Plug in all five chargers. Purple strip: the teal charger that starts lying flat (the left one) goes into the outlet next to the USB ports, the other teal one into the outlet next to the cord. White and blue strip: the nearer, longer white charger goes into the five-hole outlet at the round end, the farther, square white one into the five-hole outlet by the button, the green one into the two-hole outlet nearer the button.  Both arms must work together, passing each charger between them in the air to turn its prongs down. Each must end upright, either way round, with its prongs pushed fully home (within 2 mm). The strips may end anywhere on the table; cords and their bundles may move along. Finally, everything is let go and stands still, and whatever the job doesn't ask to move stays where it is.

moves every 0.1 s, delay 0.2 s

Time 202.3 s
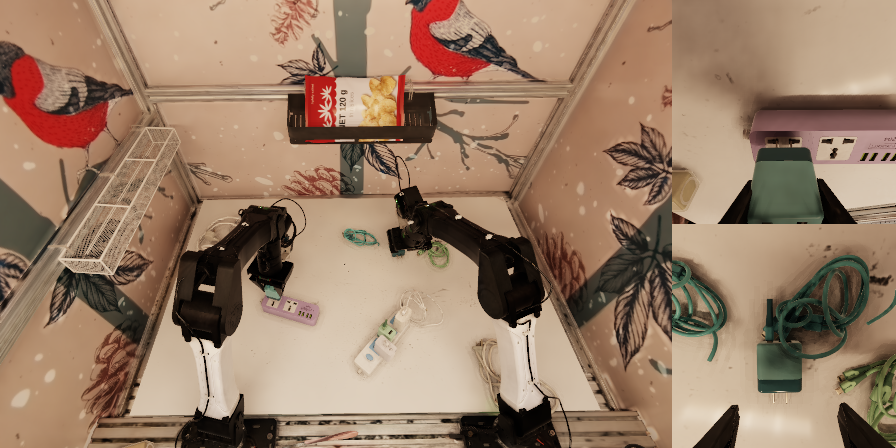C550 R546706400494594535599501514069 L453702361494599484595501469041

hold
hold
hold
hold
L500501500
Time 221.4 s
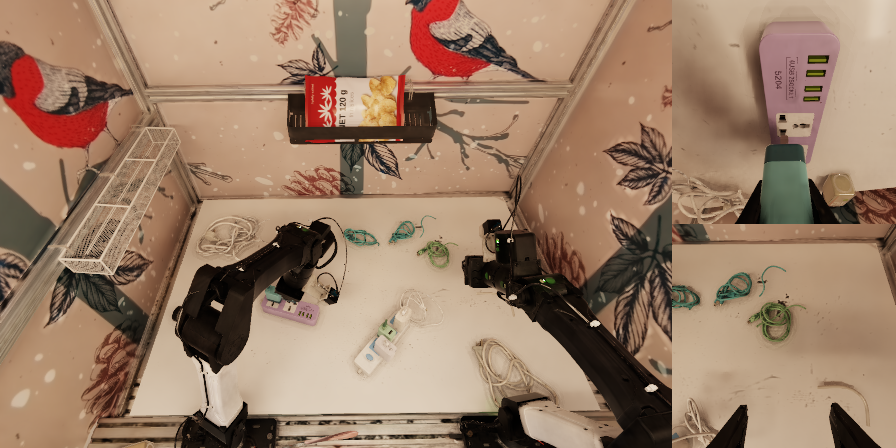C550 R580673362499572570600502500058 L463699359471595509468499405026

L501508501
L500508501
L500507500
L500507500
L500507500
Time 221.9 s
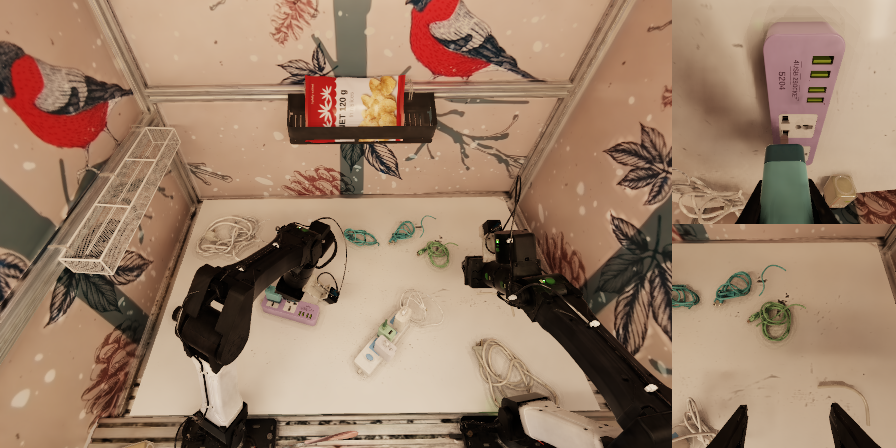C550 R580674362499572569600502500058 L463699359472595510469500405026

L500507500
L500506500
L501504500
hold
hold
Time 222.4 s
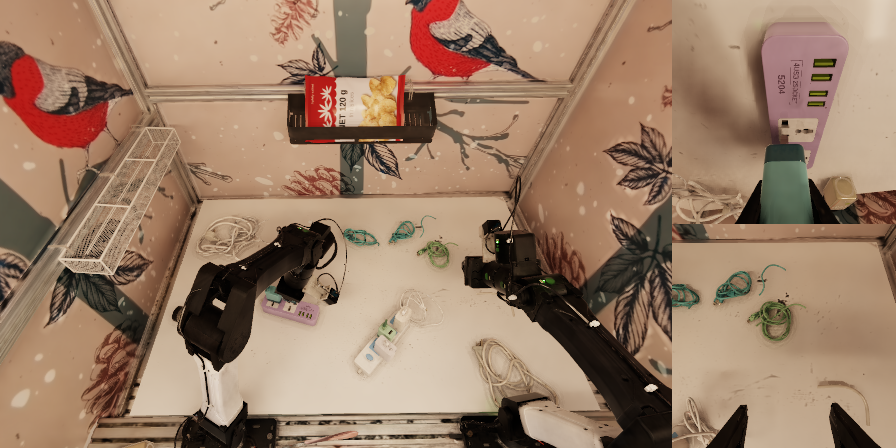C550 R580674362499572569600502500058 L463701359471595508469499405026

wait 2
L501502500
L502504499
L502503499
L501503499
L501501499
L501501499
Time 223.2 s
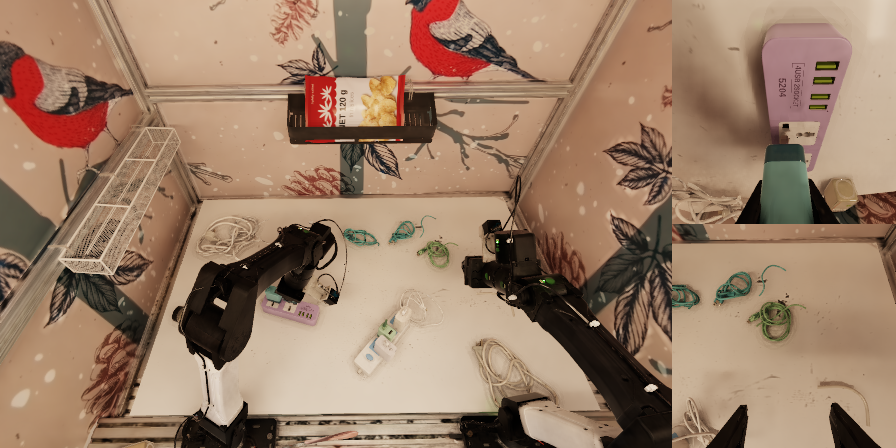C550 R580674362499572570600502500058 L463701359471595508469499405026

L501501498
L501501499
L501501499
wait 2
L501502499
L501503499
L500504499
L500505500
L500505500
L501505500
L501503501
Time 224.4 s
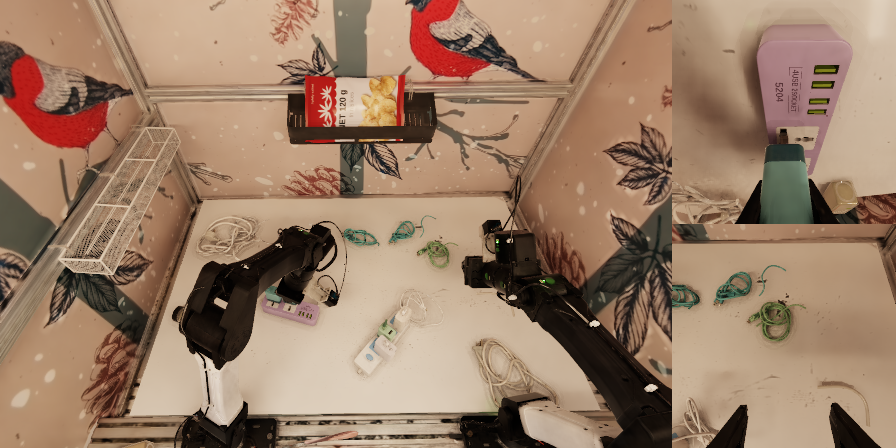C550 R580674362499572570600502500058 L463703359471595508469498405026

hold
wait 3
L500501501498499499490
L500503501497499499490
L501504501497499499490
L501502501
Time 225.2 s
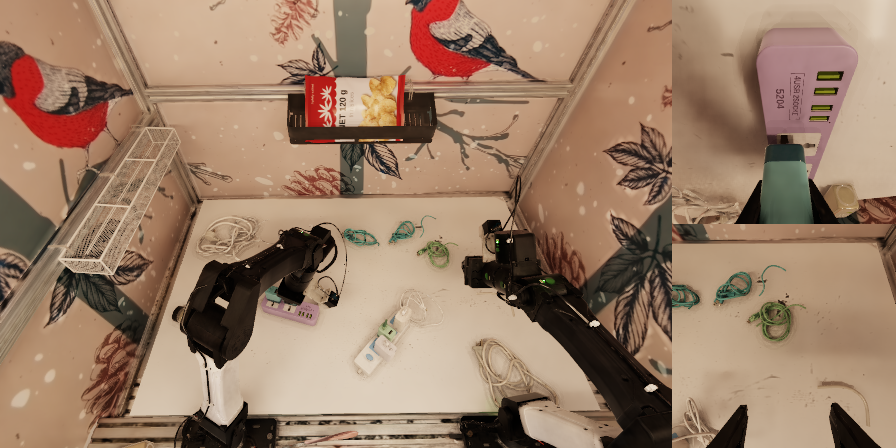C550 R580674362499572570600502500058 L463704359471595507469498405026

L501503501
L501505501
L501506500
L501508500
L501510500
L501511500
L501513500
L501514500
L501514500
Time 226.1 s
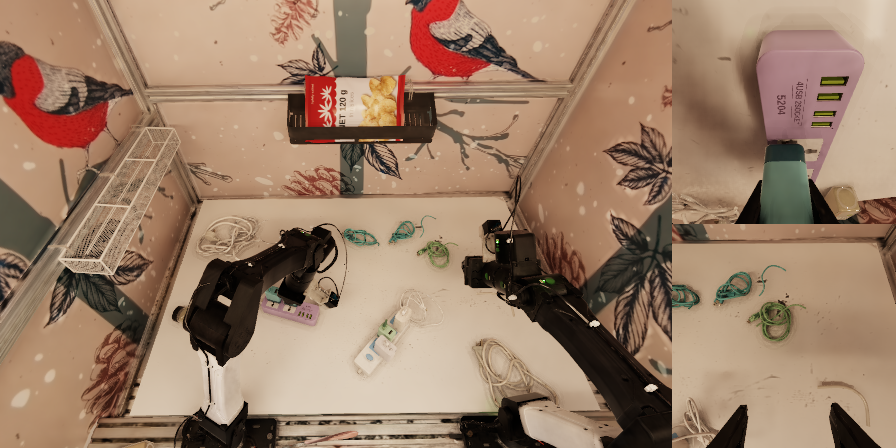C550 R580674362499572570600502500058 L463706359471595506469497405026

L501512500
L501514499
L500516499
L500517498
L500519498
L500500500500500500490
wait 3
L501501501500500500521
L501501501501500500521
L501501501500500500519
hold
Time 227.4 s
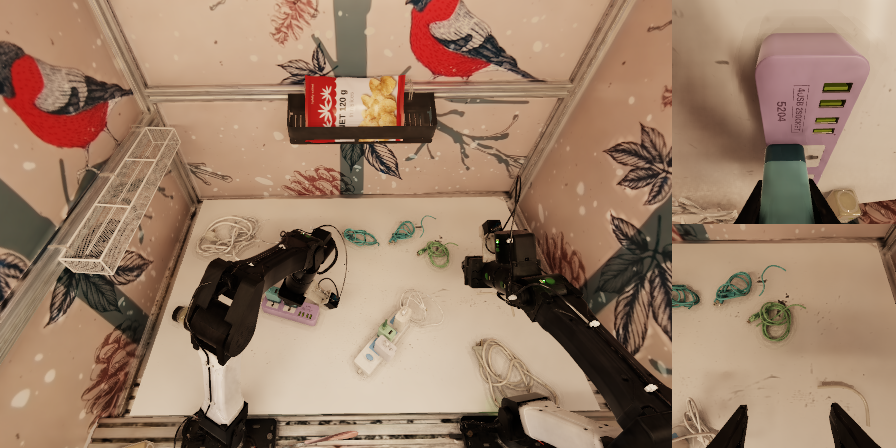C550 R580674362499572570600502500058 L463707359471595506469497405045

hold
hold
L500483501
L500467501
L498444500501500499500
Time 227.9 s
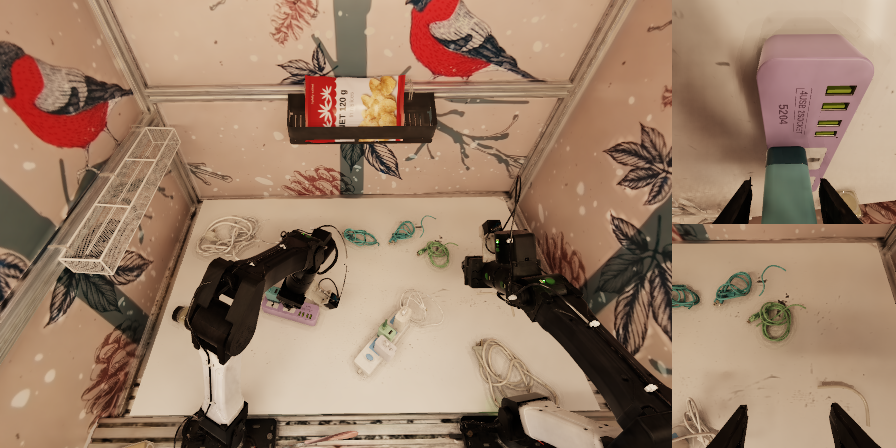C550 R580674362499572570600502500058 L463707359471595506469497405046

L495427496
L485422489502500500500
L477423484502500500500
L472437481501500500500
L472448481500501501500
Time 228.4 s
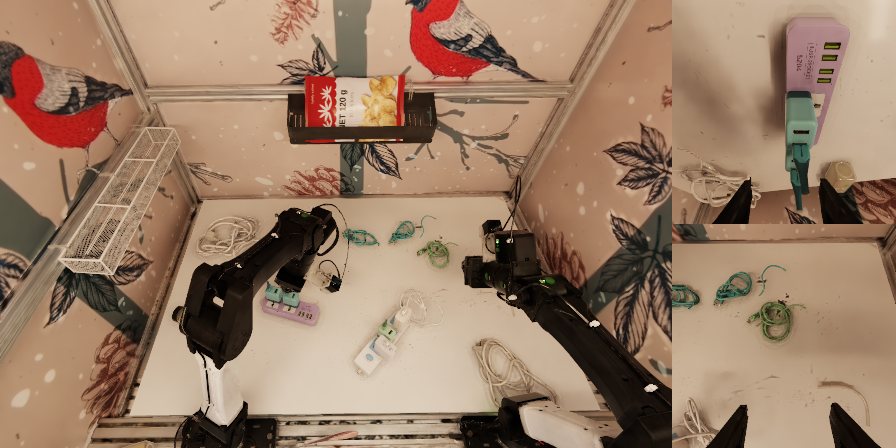C550 R580674362499572570600502500058 L463685362473596511470502404046

L481466485
L488479489500503501500
L493487492500503501500
L495489495
L495489496
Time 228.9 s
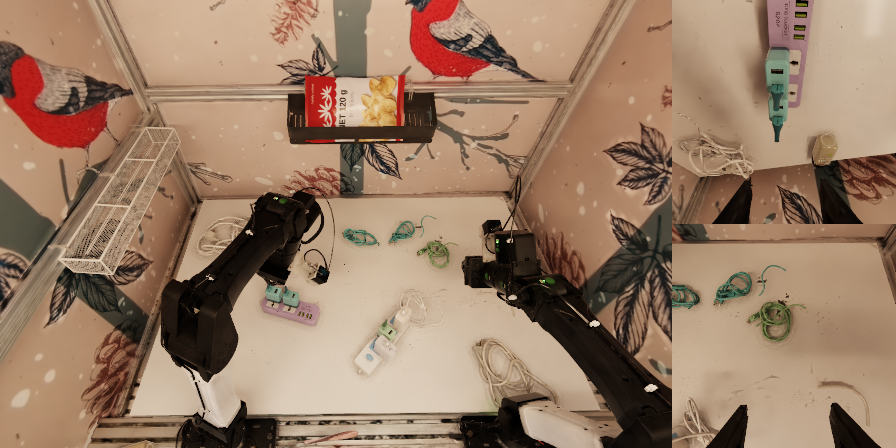C550 R580674362499572570600502500058 L457675358473596510471501404046

L495489496
L496489497
L497492498
L498496500
L499499502
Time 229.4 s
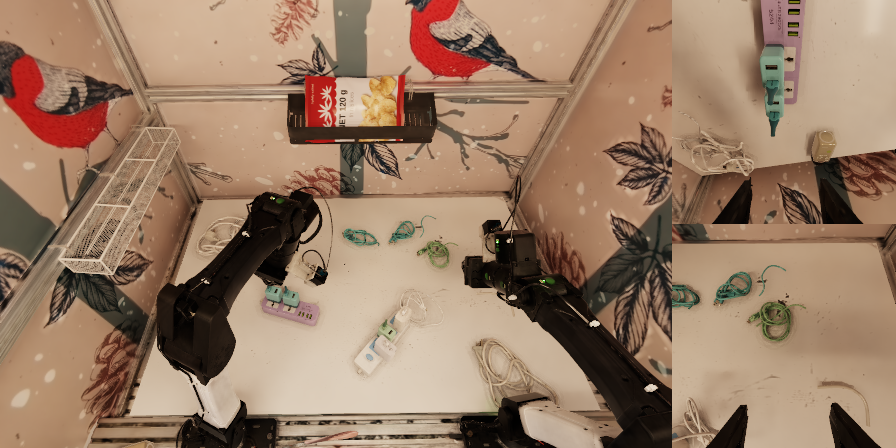C550 R580674362499572570600502500058 L456672357473596511469502405046

L500500502
L500500502
hold
hold
hold
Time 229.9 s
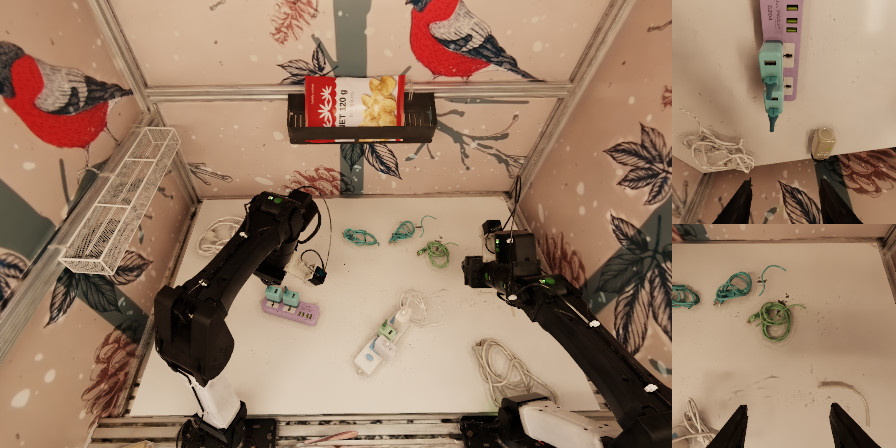C550 R580674362499572570600502500058 L456672357473596511469502405046

hold
hold
hold
hold
hold
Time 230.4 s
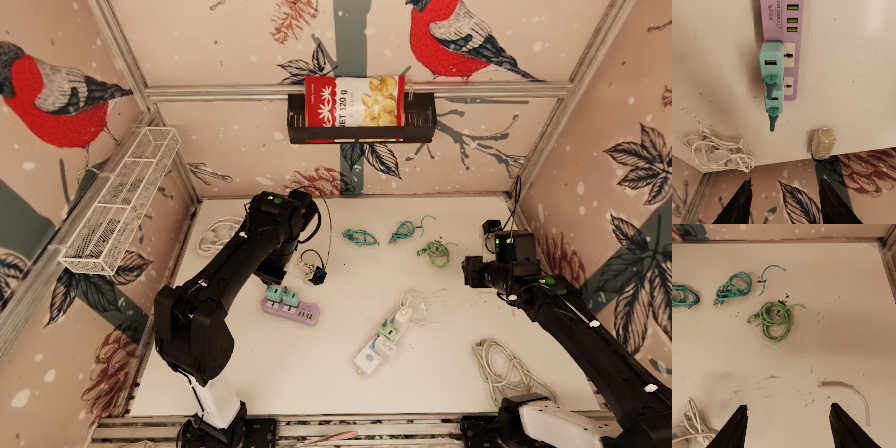C550 R580674362499572570600502500058 L456672357473596511469502405046

hold
hold
hold
hold
hold
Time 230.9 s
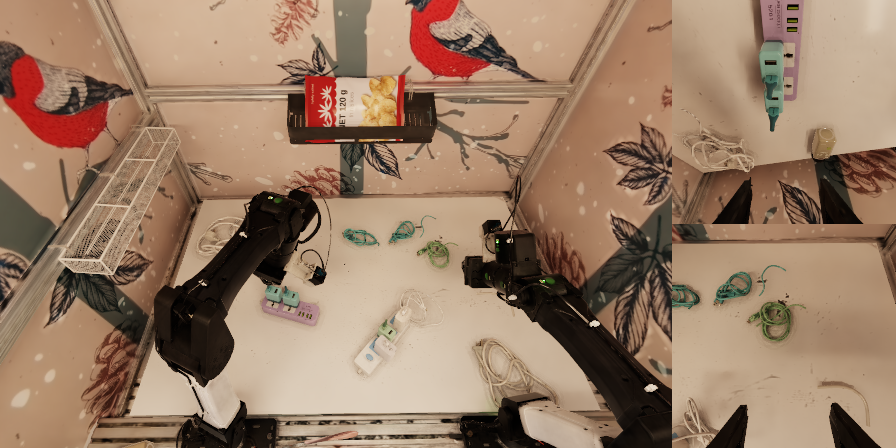C550 R580674362499572570600502500058 L456672357473596511469502405046

done
